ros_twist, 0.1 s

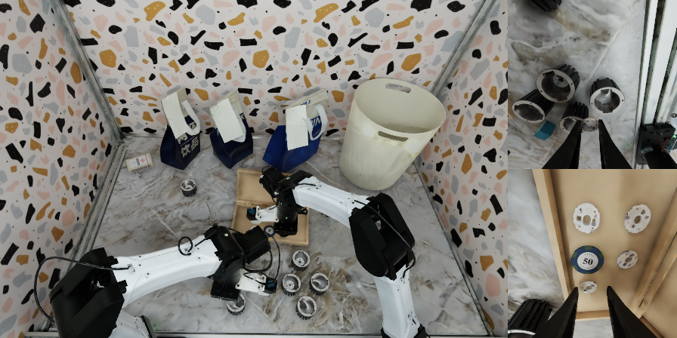R 336 -52 26, 6 1 -100, 99 -10 6, 42. L 142 100 69, 2 -1 -100, -99 17 -2, 24. Camera -109 53 868, 63 -1 -78, 0 -100 2

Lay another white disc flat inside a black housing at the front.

right_twist: {linear: {x: 0.003, y: -0.001, z: 0.002}, angular: {x: 0.00, y: 0.00, z: 0.00}}
right_gripper: {position: 0.042}
left_twist: {linear: {x: -0.032, y: -0.014, z: -0.024}, angular: {x: 0.00, y: 0.00, z: 0.00}}
left_gripper: {position: 0.013}
